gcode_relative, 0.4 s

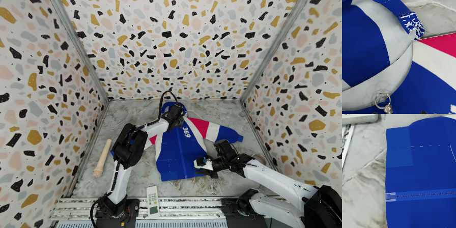R 148 -90 88, -4 77 -64, 100 5 0, 19. L 483 -1 85, 64 -28 -72, -40 -91 0, 32. Camera -62 59 790, 65 -1 -76, -1 -100 1

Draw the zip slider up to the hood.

T1 G91 G1 X-0.6 Y0.1 Z-0.3 A0.1 B0.2 C-0.1 S18.5
T2 G91 G1 X0.5 Y0.5 Z-1.3 A0.0 B0.1 C0.1 S32.7
